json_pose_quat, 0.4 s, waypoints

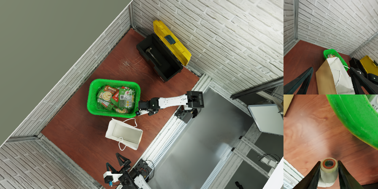R 210 -111 63, 7 12 -99, 88 -47 0, 39. L 185 258 393, 95 -23 -21, -11 -87 47, 88. Camera 171 26 1443, 11 -14 -98, -78 -62 0
{"right": {"position": [0.210, -0.111, 0.063], "rotation": [0.035, -0.855, -0.513, -0.062], "gripper": 0.039}, "left": {"position": [0.185, 0.258, 0.393], "rotation": [0.229, 0.770, 0.104, 0.586], "gripper": 0.088}}

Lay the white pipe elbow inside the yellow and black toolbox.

{"right": {"position": [0.302, -0.244, 0.079], "rotation": [-0.012, -0.946, -0.318, -0.058], "gripper": 0.000}}
